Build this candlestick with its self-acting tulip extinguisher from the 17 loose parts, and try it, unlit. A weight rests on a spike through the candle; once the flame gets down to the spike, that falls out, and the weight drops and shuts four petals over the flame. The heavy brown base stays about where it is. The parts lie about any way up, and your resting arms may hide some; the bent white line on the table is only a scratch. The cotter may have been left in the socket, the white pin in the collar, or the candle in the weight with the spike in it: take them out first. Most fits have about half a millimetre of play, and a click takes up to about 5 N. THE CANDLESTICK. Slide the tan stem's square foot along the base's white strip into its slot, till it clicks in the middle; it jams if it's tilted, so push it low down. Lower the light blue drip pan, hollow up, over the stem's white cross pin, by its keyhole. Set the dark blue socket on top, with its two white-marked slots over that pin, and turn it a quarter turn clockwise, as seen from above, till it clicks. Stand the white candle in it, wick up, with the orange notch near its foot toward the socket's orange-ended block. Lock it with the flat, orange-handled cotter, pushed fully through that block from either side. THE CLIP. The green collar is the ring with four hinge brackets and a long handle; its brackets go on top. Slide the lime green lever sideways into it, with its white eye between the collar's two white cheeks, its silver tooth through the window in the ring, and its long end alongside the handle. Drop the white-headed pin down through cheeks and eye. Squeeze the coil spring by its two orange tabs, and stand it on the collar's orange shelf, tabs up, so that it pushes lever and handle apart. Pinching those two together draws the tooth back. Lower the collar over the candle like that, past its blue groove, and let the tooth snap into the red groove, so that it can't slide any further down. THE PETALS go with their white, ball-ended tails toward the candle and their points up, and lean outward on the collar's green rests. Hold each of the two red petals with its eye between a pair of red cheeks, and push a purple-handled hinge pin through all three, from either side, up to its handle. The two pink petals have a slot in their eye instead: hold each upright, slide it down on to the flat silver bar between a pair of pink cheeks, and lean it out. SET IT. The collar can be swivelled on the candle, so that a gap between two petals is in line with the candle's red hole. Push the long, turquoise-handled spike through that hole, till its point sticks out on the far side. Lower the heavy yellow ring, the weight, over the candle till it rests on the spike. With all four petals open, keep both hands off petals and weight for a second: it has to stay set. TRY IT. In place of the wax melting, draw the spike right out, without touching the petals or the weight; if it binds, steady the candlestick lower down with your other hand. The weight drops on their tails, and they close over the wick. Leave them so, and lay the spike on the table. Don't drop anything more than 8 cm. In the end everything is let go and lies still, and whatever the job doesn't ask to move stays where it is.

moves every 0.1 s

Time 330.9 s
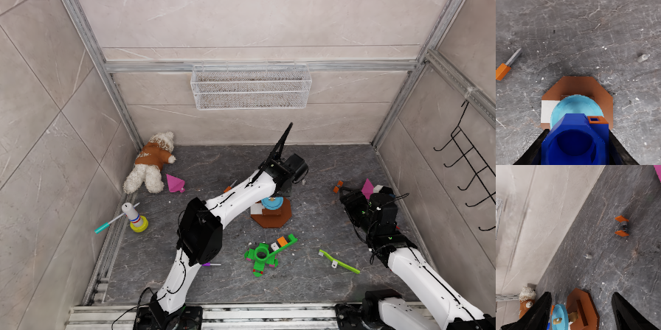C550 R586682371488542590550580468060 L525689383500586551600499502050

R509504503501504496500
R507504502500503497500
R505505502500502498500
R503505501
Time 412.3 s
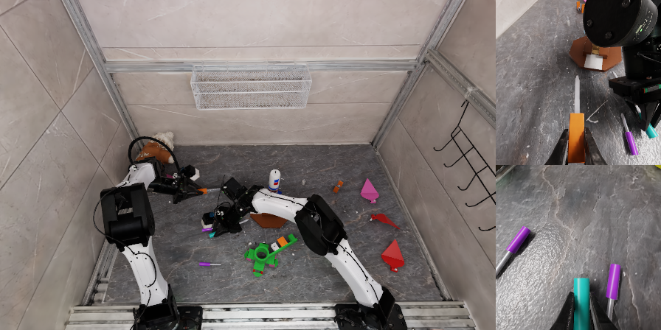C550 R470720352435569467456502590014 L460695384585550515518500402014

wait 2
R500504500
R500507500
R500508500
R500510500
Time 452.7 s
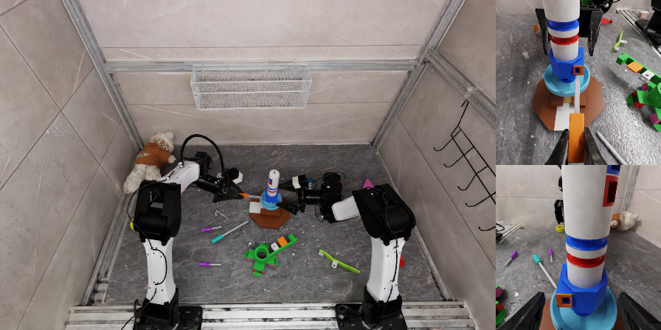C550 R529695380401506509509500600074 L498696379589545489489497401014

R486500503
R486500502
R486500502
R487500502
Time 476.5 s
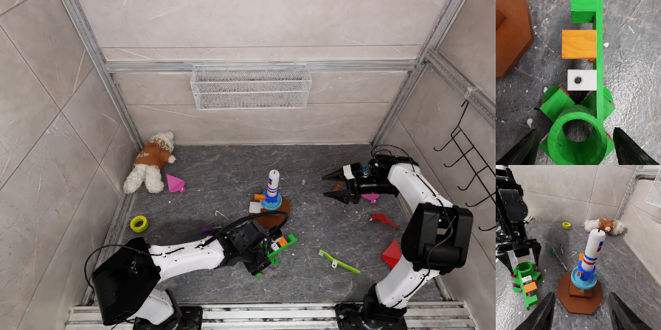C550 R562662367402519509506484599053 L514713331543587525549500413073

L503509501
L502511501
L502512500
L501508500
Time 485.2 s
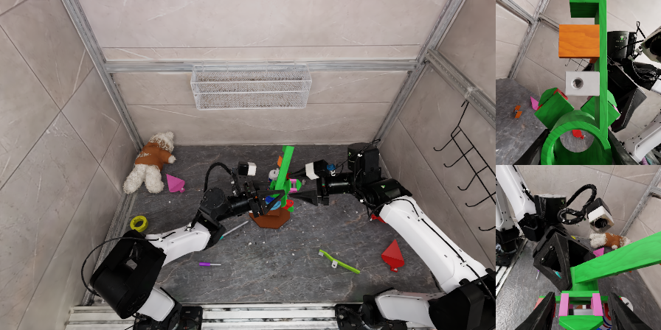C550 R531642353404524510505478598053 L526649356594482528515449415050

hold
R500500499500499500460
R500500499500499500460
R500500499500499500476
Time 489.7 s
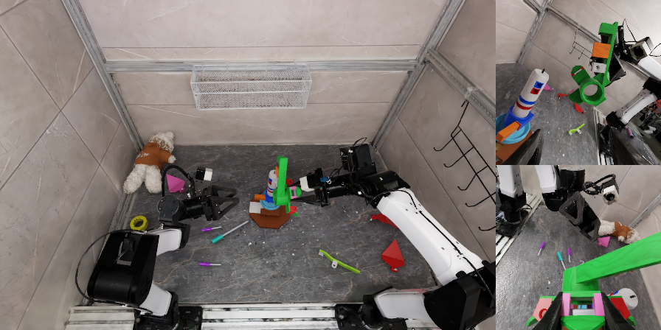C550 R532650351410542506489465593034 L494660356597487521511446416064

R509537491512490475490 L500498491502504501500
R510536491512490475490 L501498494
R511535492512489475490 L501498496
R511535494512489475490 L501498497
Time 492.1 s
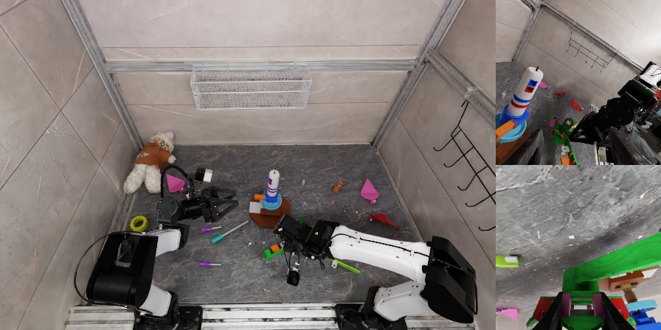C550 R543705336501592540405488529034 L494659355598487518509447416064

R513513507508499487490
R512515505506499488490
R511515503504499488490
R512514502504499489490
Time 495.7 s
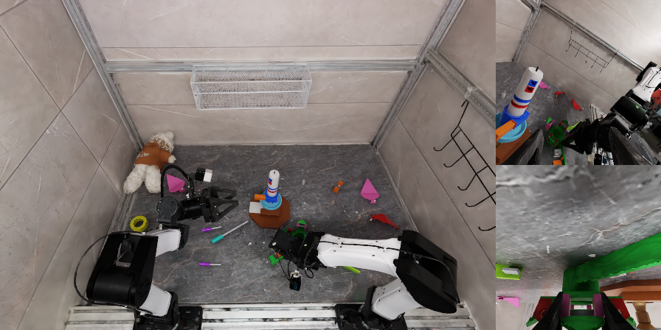C550 R547716337513587548403501525034 L494659355598487518509447416064

hold
hold
hold
hold
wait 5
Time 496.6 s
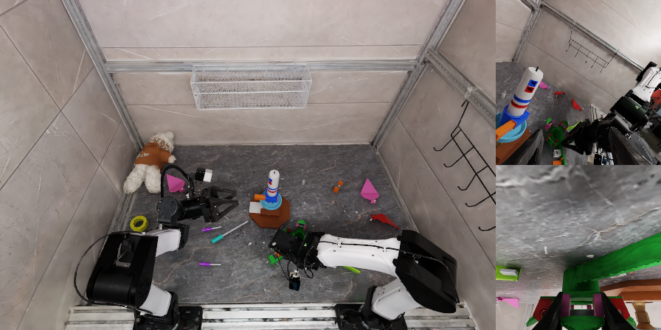C550 R546716338513587548403500525034 L494659355598487518509447416064

R500501499499500500518
R500500499500500500518
R500500499500500500516
hold
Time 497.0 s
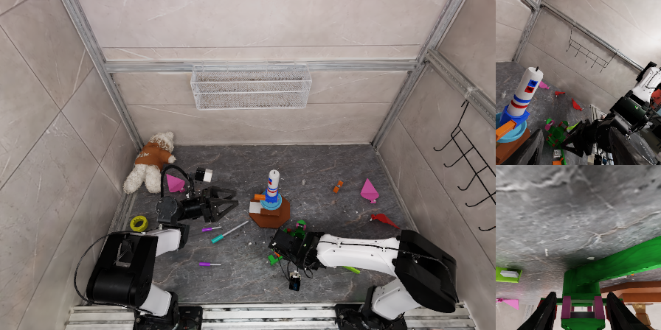C550 R546717337513587547403501525050 L494659355598487518509447416064

hold
hold
R499489497
R498479494
R503470491501506501500
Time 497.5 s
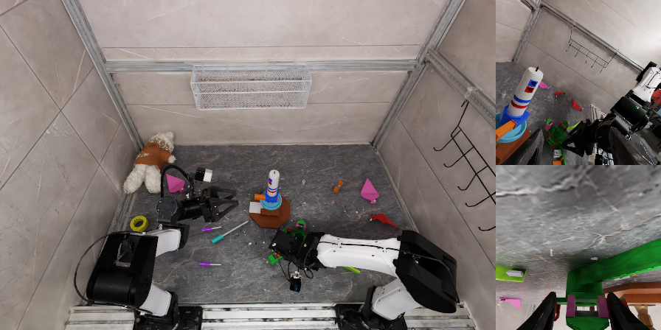C550 R547715336514587547403502526051 L494659355598487518509447415064

R505461489501511503500
R514467490501518504500
R523476491500523503500
R528485491499526503496
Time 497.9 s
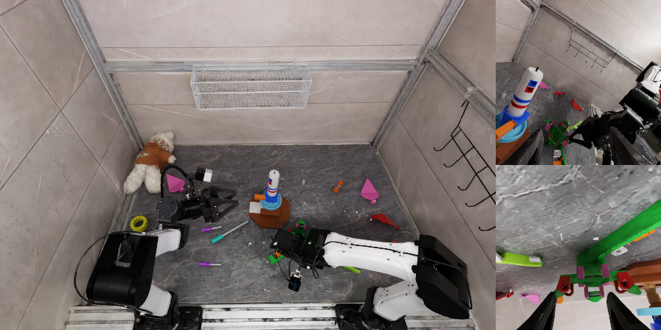C550 R549708334516588545408498538051 L494659355598487518509447415064

R528487492498527503500
R527486493499528505495
R525485493499528506500
R524485492499528506500
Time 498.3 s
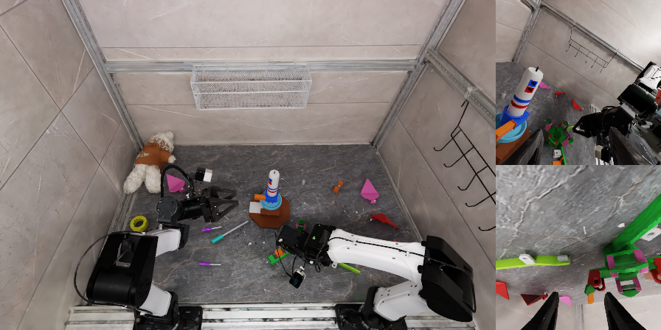C550 R558706332527589537423497564046 L494659355598487518509447415064

R524486491499528506500
R523486491499528506500
R524487491499528506500
R524488491499528506494
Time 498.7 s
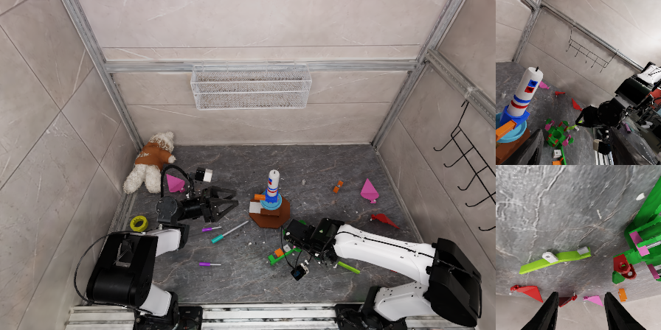C550 R565705330531591528444494583045 L494659355598487518509447415064

R523490491499528505494
R523493490499528505495
R523496489498528505500
R524499489498527505500
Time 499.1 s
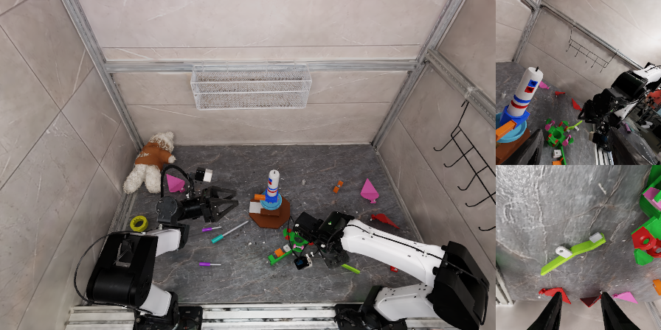C550 R572704329533593518470493595039 L494659355598487518509447415064

R525502487498527505500
R525504486497527504500
R524504487497527505500
R523503487497526505494
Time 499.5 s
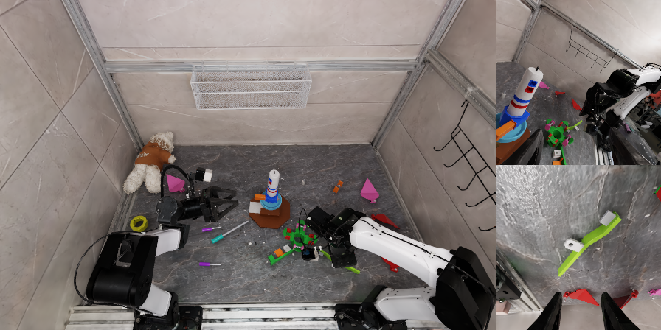C550 R580706327533594507498494600038 L494659355598487518509447415064

R523504487498526505494
R522504487498525505500
R521504487497526505500
R519504488498525505500
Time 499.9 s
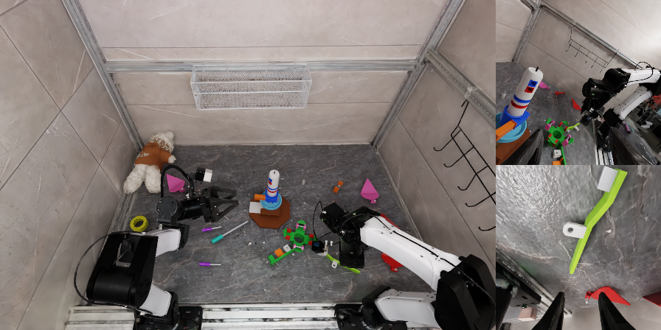C550 R588708324529596497526496596034 L494659355598487518509447415064

R517504489498522505500
R513503490498517504500
R507504493499511503500
R503505495500506502500
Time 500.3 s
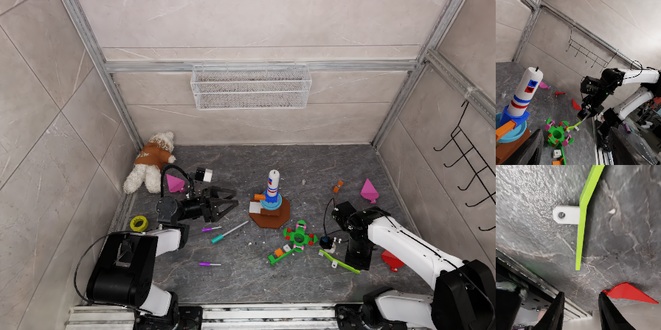C550 R593710322526596490542498591034 L494659355598487518509447415064

R502507496500504502500
R502507498501504502500
R502507500501504502500
R502507500501503502500
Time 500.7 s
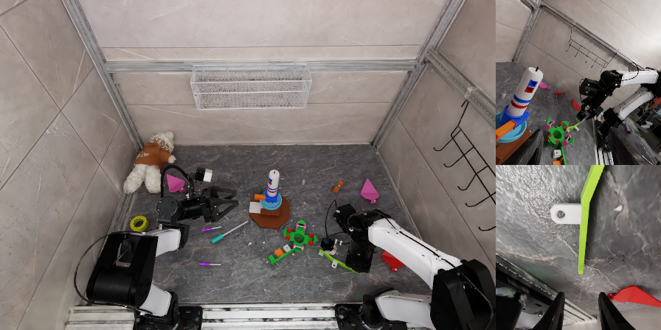C550 R594712321525596488545499589034 L494659355598487518509447415064

R501505500501502502500
R500503500
hold
hold
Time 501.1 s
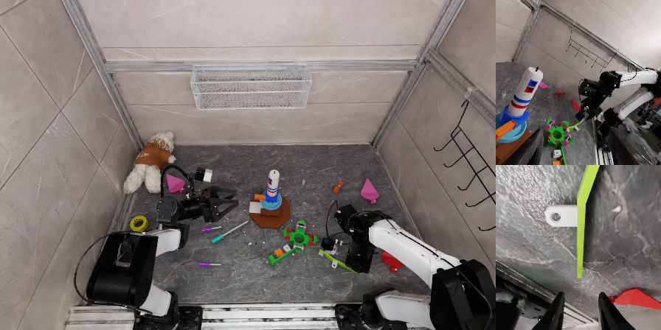C550 R594713321524596489547498588034 L494659355598487518509447415064

hold
hold
hold
hold
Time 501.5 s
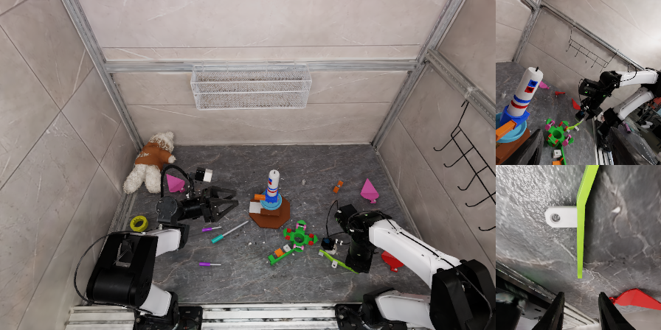C550 R594713321524597489547499588034 L494659355598487518509447415064

hold
hold
R501507498
R502514498
R502517498
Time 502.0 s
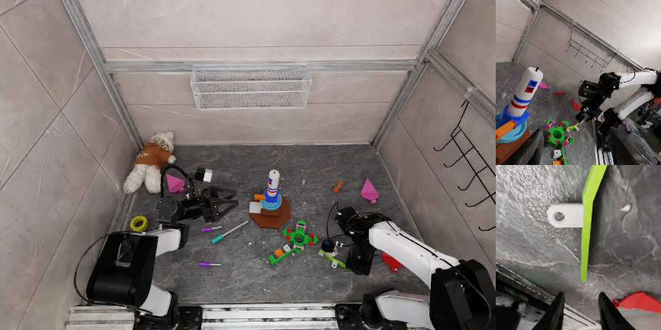C550 R595716320523596488548500588034 L494659355598487518509447415064

R501516502
R501514504
R501512505
R500508504
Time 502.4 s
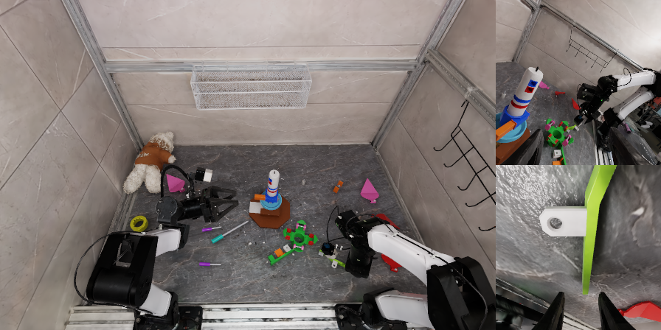C550 R595720319523597488548499588034 L494659355598487518509447415064

R500508504
R500509503
R501510502
R501510502
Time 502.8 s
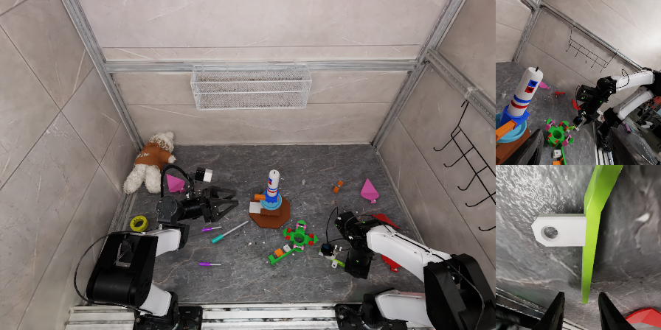C550 R595722320523597488548499588034 L494659355598487518509447415064

R501507503
R500504503
R500502503
R500502502
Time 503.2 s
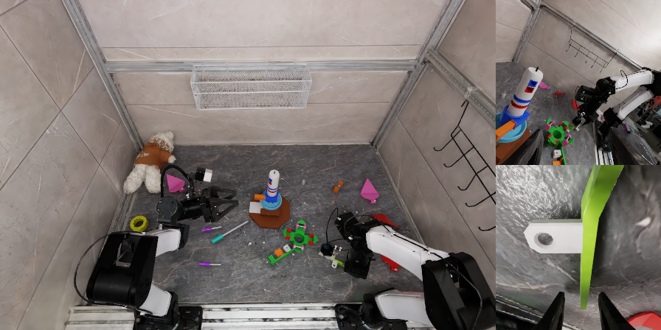C550 R595723320523597489548499588034 L494659355598487518509447415064

R501501501
hold
hold
hold
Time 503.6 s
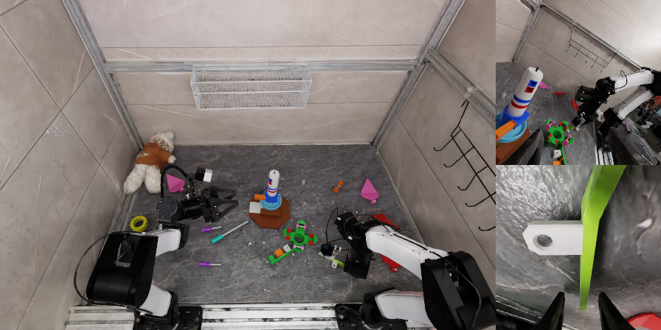C550 R595723320523597489547499588034 L494659355598487518509447415064

hold
hold
hold
R500500500500501500466
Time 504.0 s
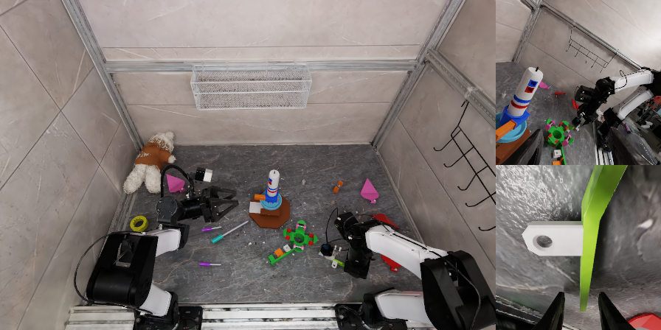C550 R595723320523597489547499588024 L494659355598487518509447415064

R500500500500501500467
R500500501500501500486
hold
hold
hold
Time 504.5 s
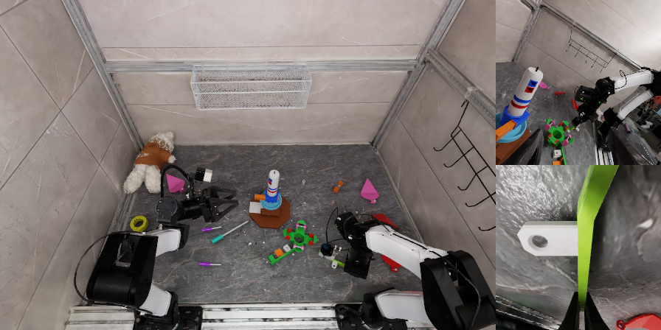C550 R595723320523597488547500588005 L494659355598487518509447415064

R499489501 L515498502500500499460
R499479501 L530496504500501499460
R499477501 L529496505500500500478
R493469503502501508496 L515500508
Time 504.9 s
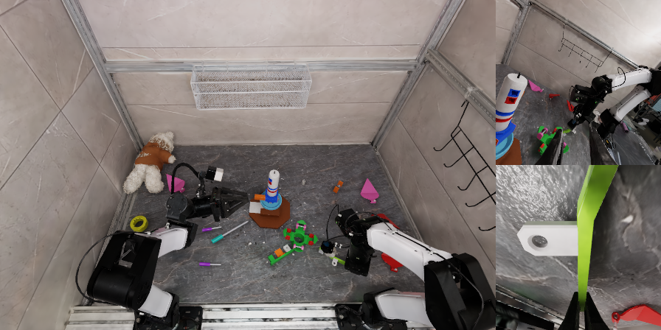C550 R595719321522597489548499588005 L503657353598486513504450414025

R488463502502502515496 L502505510497496501500
R488469501502501514496 L498504507497497501500
R483469501502500518496 L498503505
R480470498500499521496 L498502504
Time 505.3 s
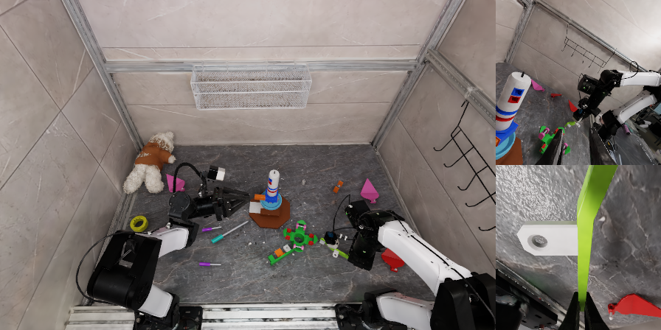C550 R592710324508599492551502586005 L503658354598487515506448415025

R477464502502500526496 L498501503
R473460506504500528496 L498501503
R470459505505499529496 L499500502
R469459503504498529496
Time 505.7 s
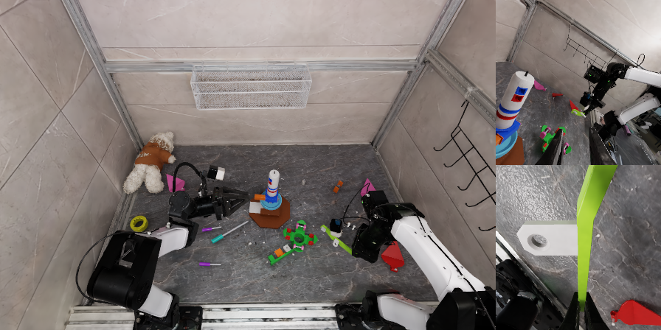C550 R588701327488599496553510584005 L503658355598487516507447415025

R469458503505498530496
R468457504506499530496
R466457505506499531496
R463457506506499531496
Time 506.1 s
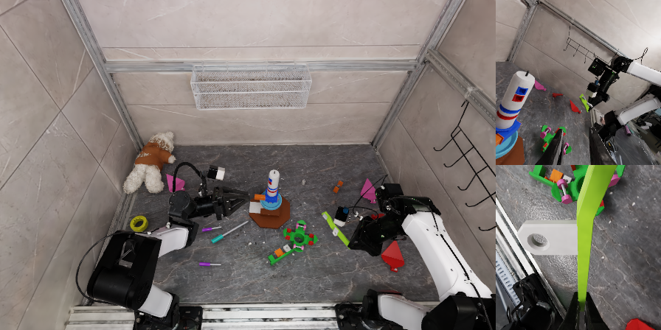C550 R581689330460591502551521583005 L503658355598487516507447416025

R457461508505498531496
R452466510503497532496
R461475507502497525496
R458478510502498524496
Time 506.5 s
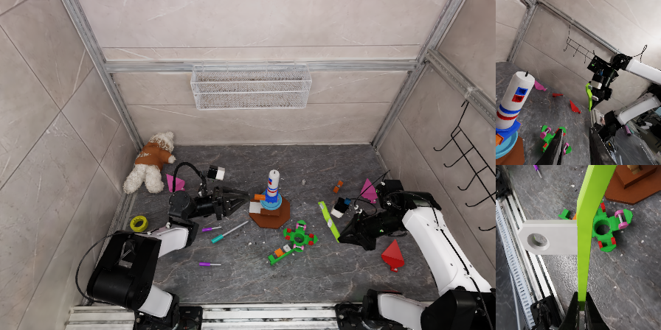C550 R571682332439579502544532584005 L503658355598487516507447416025

R455478513503499524496
R456480514503499522496
R455482515501499523496
R453483515500500525496
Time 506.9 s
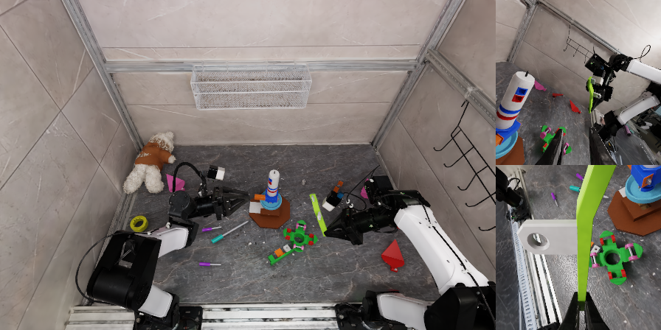C550 R559678335426567501536538585005 L503658355598487516507447416025

R457485513500499523496
R455482515500499524496
R453480517501499525496
R457481515501499524496
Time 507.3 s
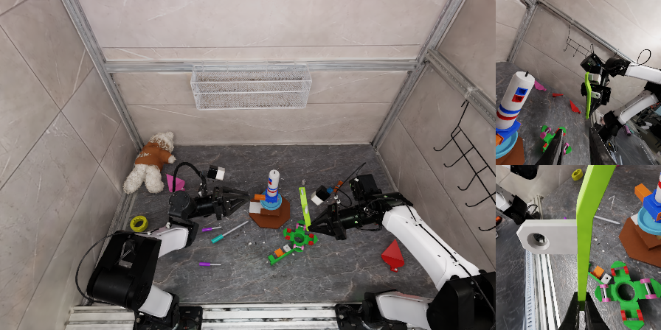C550 R547677339415553500528545585005 L503658355598487516507447416025

R456479515501499525496
R454476518502499526496
R458476516502498524496
R457473517503497525496
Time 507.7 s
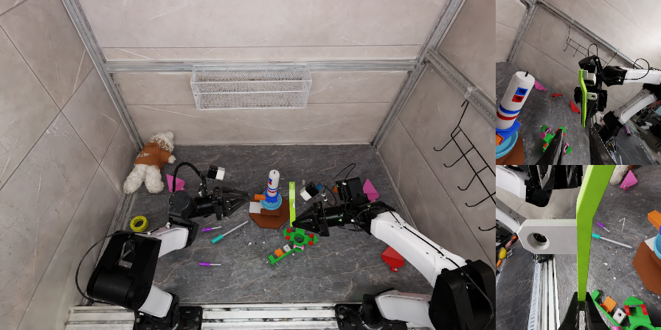C550 R535677343407537500520553583005 L503658355598487516507447416025

R455470518504497526496
R459471514505496524496
R460468513505497524496
R464465512507497524496
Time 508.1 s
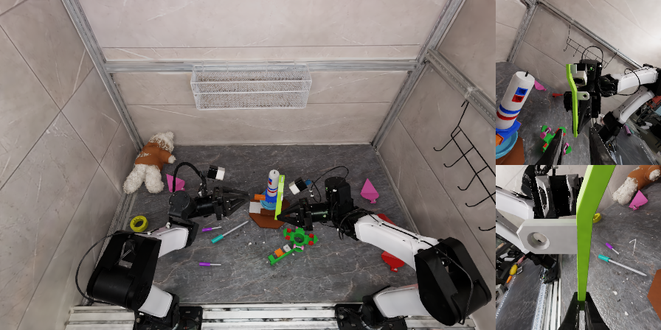C550 R524676348402519498510558581005 L503658355598487516507447415025

R466465509508497522496
R472467506508497520496
R478467504508498518496
R482470503508499515496
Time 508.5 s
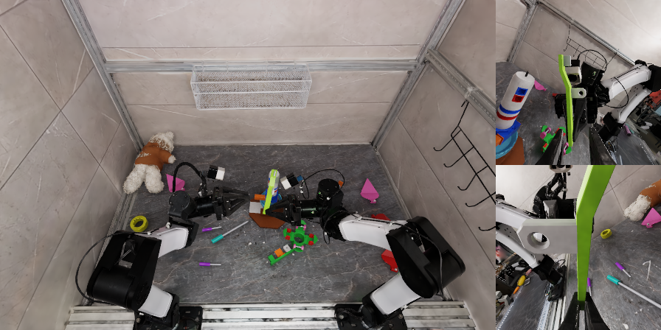C550 R515673351400505496500559580005 L503658355598487516507447415025

R485473501508500513496
R487475501507500512496
R488476501507500511496
R488478502507501510496
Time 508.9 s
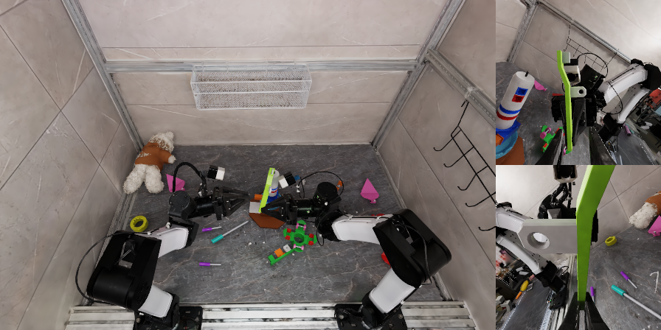C550 R512671351400499496496559580005 L503658355598487516507447415025

R488477502507501510496
R488476502508501509496
R491478502507501508496
R494479501507501507496
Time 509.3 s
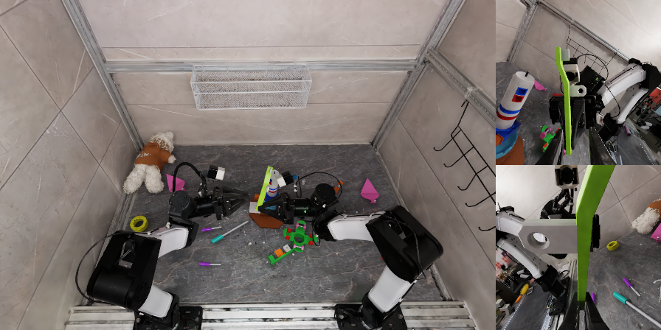C550 R510670352400495496494558581005 L503658355598487516507447415025

R496481500507500506496
R496483499506500505496
R496484499506500505496
R496484499506500505496
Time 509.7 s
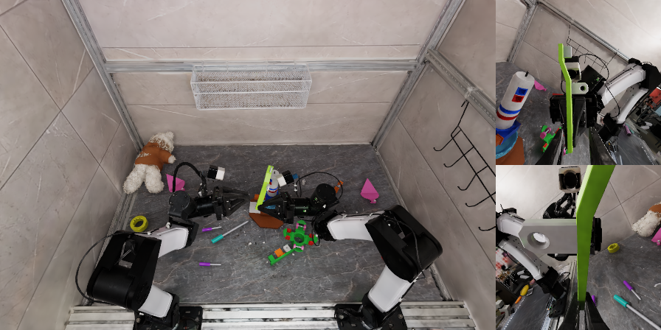C550 R510669352400493496492557582005 L503658355598487516507447415025

R496486499505500504496
R498491500503501503496
R499496500
hold
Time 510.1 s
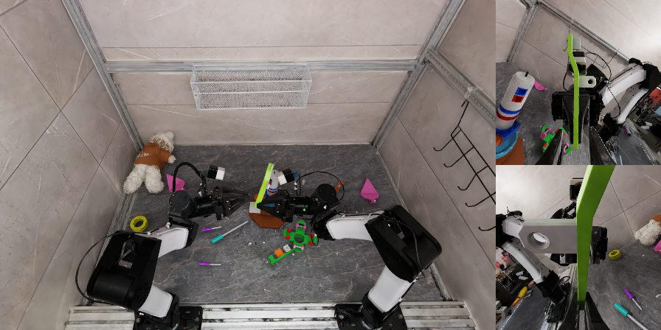C550 R509665352401490496491553584005 L503658355598487516507447415025

hold
hold
hold
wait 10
L506498502
